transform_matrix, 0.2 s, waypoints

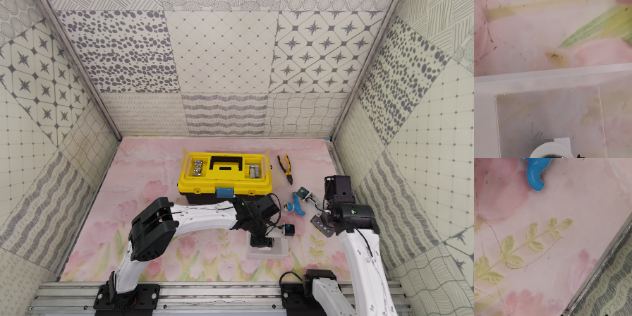R 186 -344 196, 42 -20 -89, 60 -68 44, 54. L 162 -176 59, -7 -49 -87, -99 16 -1, 31. Camera -140 -52 873, 65 -1 -76, 0 -100 0
right matrix: 0.687 0.595 0.416 0.186 0.709 -0.675 -0.204 -0.344 0.160 0.435 -0.886 0.196; gripper: 0.054
left matrix: -0.142 -0.987 -0.069 0.162 -0.860 0.158 -0.485 -0.176 0.490 -0.010 -0.872 0.059; gripper: 0.031

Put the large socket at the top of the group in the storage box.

right matrix: 0.679 0.604 0.418 0.186 0.717 -0.668 -0.200 -0.344 0.159 0.435 -0.886 0.196
left matrix: -0.146 -0.985 -0.088 0.160 -0.839 0.171 -0.516 -0.183 0.523 -0.002 -0.852 0.048; gripper: 0.000
